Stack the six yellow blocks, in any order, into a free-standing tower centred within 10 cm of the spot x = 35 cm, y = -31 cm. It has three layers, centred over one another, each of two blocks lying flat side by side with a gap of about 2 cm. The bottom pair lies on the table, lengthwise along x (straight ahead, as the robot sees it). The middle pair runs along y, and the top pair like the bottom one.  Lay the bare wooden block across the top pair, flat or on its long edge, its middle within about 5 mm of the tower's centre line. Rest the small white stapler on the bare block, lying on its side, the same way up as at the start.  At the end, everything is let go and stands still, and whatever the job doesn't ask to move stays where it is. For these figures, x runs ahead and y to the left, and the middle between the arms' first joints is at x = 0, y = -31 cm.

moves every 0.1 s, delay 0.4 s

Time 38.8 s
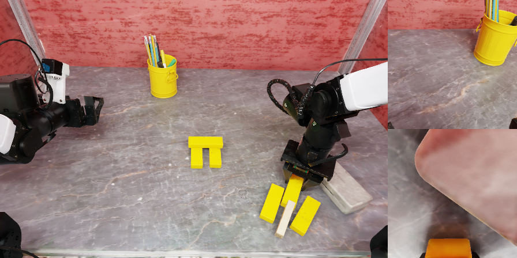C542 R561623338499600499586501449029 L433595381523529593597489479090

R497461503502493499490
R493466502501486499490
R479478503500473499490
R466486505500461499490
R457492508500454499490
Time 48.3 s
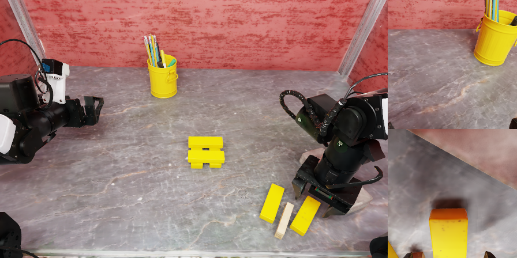C542 R563618321500600499575500434052 L433595381523529593597489479090

R503508493
R503508492
R503508491497500499500
R502506492
R501503496
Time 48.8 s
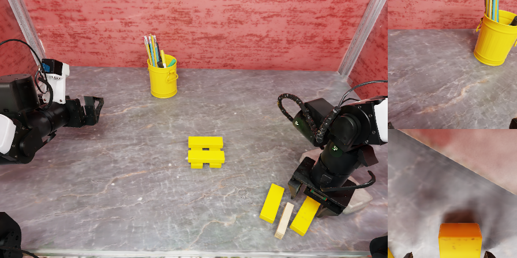C542 R562620323499600503575503434052 L433595381523529593597489479090

R500501499499500500468
R500501500500500500468
R500500500500500501483
R500500500500500501493
R499500500500500501492
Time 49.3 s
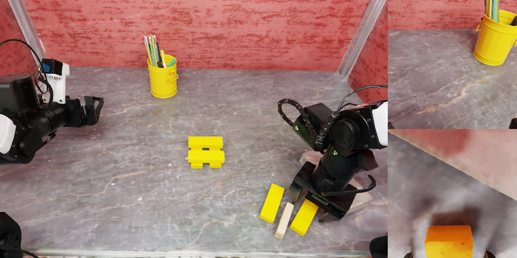C542 R563622321500600500575500434046 L433595381523529593597489479090

R499500499500500501492
R499490499
R499480500
R499469500
R498460502
R494463505500493501490
R491469504499486500490
R475478514498481499490
